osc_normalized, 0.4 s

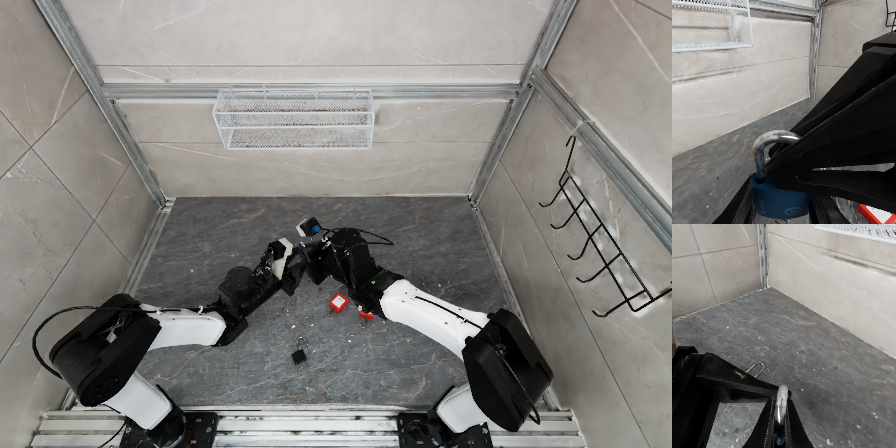R 345 11 238, 64 68 -35, 74 -67 4, 5. L 348 20 207, 74 -68 -3, -68 -73 -4, 38. Camera -120 -65 880, 65 0 -76, 0 -100 0

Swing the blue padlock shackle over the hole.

[0.007, 0.007, 0.062, 0.041, -0.032, 0.005, 1.00, -0.001, 0.002, -0.001, 0.000, -0.001, 0.004, 1.00]
